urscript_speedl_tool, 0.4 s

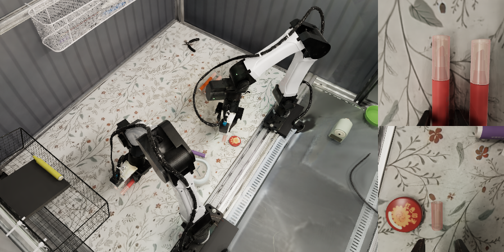R 147 936 602, -9 94 -31, -95 1 31, 27. L -200 983 411, -19 94 -29, -81 1 59, 24. Camera 998, 0 84 55, 100 0 0

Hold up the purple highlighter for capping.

speedl(in_tool([0.000, 0.000, 0.001, 0.00, 0.00, 0.00]), a=5) # right
rq_move(185) # right
speedl(in_tool([0.004, -0.001, -0.007, 0.01, -0.01, 0.00]), a=5) # left
rq_move(192) # left
